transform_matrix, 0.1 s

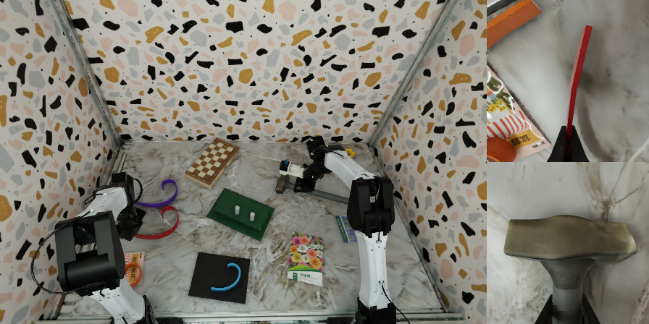R 482 -181 29, 11 31 -94, 93 -37 -2, 25. L 278 403 42, 0 13 -99, 94 -33 -4, 3. Camera -125 75 882, 65 -4 -76, -1 -100 4
right matrix: 0.355 0.929 0.109 0.482 0.875 -0.371 0.313 -0.181 0.331 -0.015 -0.944 0.029; gripper: 0.025
left matrix: 0.331 0.944 0.004 0.278 0.935 -0.329 0.134 0.403 0.127 -0.041 -0.991 0.042; gripper: 0.003

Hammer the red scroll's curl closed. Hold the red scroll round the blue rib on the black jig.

right matrix: 0.372 0.922 0.105 0.488 0.885 -0.386 0.258 -0.184 0.279 -0.003 -0.960 0.076; gripper: 0.000
left matrix: 0.338 0.940 0.051 0.283 0.930 -0.342 0.132 0.392 0.142 0.002 -0.990 0.118; gripper: 0.000
